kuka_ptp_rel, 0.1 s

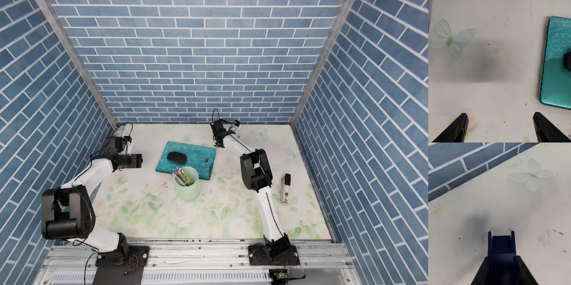R joints 23 140 116 -36 41 48, 568 -181 73, 60 -45 -66, -60 -80 0, 26. L joints 6 90 60 -25 3 4, 397 337 112, 57 0 -82, 0 -100 0, 74. Camera -127 -58 886, 64 -1 -77, -1 -100 1

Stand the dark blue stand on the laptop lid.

R: PTP_REL {A1 0.14, A2 -3.03, A3 -3.90, A4 1.83, A5 -4.82, A6 -6.09}
R: GRIP(0.0)
L: GRIP(73.7)
